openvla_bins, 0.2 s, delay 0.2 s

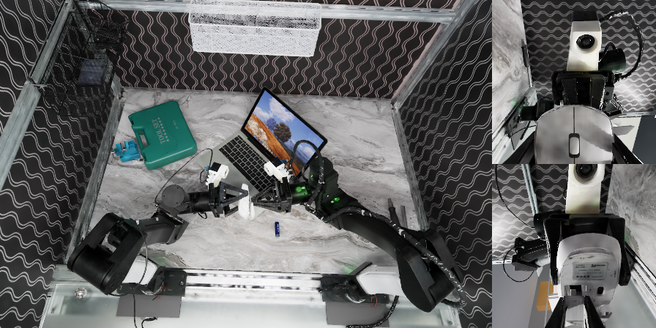R 29 98 813, -98 17 0, 8 49 87, 17. L -7 94 834, 99 -10 -3, -7 -48 -87, 57. Camera 989, 2 -47 -88

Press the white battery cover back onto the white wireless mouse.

127 128 128 128 128 128 31 127 127 128 128 128 127 130
